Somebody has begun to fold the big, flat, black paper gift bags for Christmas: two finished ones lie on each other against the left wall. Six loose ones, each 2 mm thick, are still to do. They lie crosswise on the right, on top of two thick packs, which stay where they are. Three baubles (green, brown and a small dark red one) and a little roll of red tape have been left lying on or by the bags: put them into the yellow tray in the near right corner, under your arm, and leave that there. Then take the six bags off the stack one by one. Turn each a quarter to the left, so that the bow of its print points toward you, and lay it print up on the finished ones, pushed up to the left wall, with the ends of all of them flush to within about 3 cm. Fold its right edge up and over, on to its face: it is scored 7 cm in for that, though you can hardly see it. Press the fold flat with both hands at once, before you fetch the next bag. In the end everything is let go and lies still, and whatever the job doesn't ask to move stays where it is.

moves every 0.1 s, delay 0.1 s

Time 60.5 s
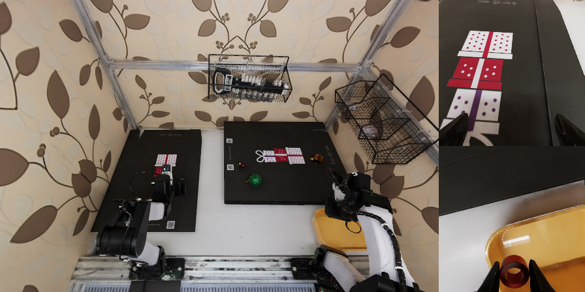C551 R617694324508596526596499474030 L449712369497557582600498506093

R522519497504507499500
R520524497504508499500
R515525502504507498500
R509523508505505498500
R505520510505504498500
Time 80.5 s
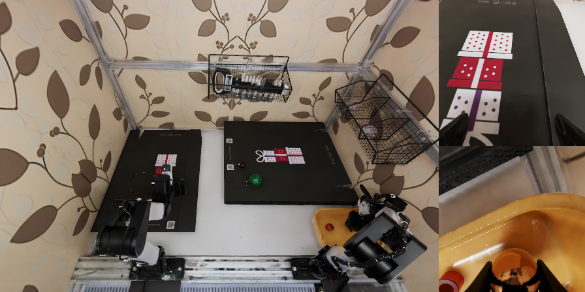C551 R646716318510597521591499459046 L449712369497557582600498506093

R502496510507500498500
R501496510507500498500
R500496509506500498500
R500496509506500499517
R501495509506500499517
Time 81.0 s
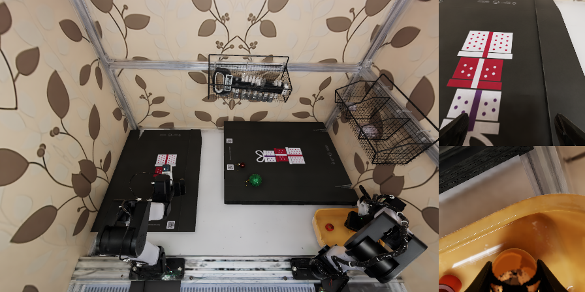C551 R646717318511597521591499459049 L449712369497557582600498506093

R501494509506500499512
R501493509507500498500
R501493509507500498500
R501493508506500498500
R501494506505500498500
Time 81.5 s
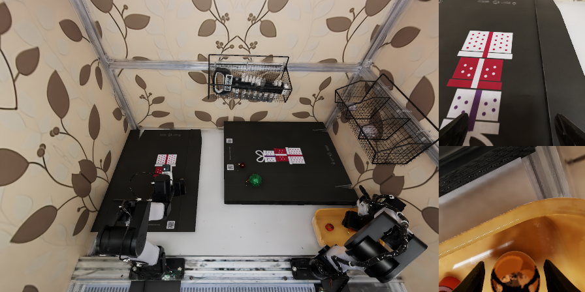C551 R646717319511597523591500459063 L449712369497557582600498506093

R501496504503500499500
R500499502
hold
hold
hold
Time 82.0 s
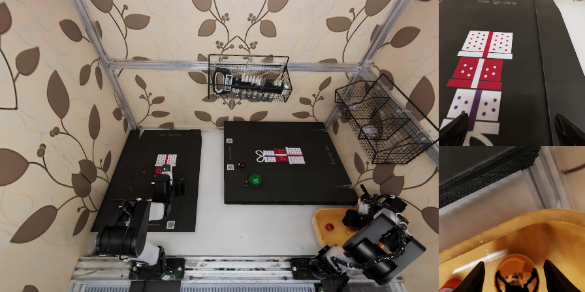C551 R646716321512596527591500458063 L449712369497557582600498506093

R493493495497500503500
R486486490495500506500
R489465492496499505500
R495448496497499503500
R491441503499497500500
R480444505499495500500
R462465504497493502500
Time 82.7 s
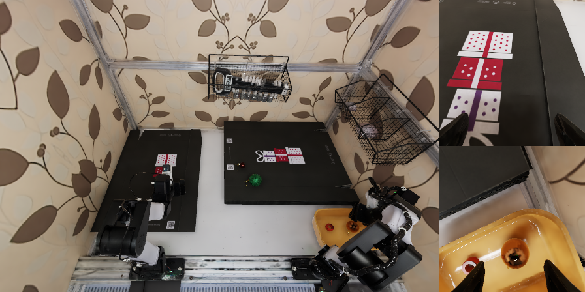C551 R646700322512595528591500460063 L449712369497557582600498506093

R454480502496493503500
R453492501495494503500
R455495501495495501500
R456498502495496501500
R463499501496498500500
